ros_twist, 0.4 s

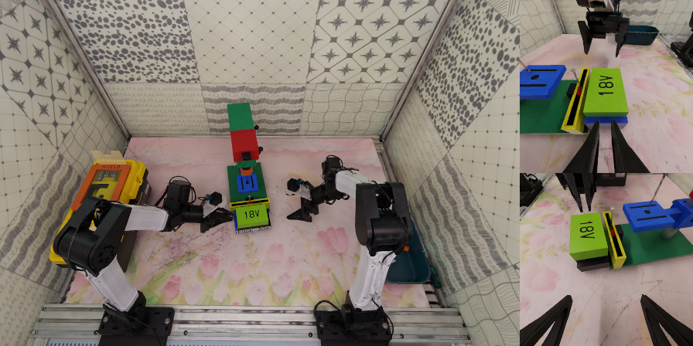R 355 -143 73, 1 79 -62, 100 -1 0, 93. L 305 68 76, 17 -89 -42, -98 -18 -1, 17. Camera -120 -50 883, 60 2 -80, 2 -100 0

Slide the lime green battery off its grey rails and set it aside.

right_twist: {linear: {x: 0.002, y: 0.022, z: -0.023}, angular: {x: 0.04, y: -0.04, z: 0.19}}
right_gripper: {position: 0.093}
left_twist: {linear: {x: -0.001, y: 0.001, z: 0.001}, angular: {x: 0.00, y: 0.00, z: 0.02}}
left_gripper: {position: 0.016}
